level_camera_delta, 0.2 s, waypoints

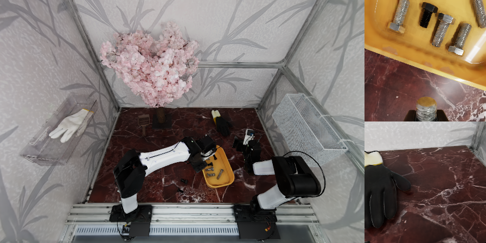R 386 778 502, 16 34 93, 99 -2 -17, 92. L 90 754 323, 21 97 13, 52 1 -85, 15. Camera 880, 1 77 63, 100 -1 0

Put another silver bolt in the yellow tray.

R500500500 L536496518500493500485
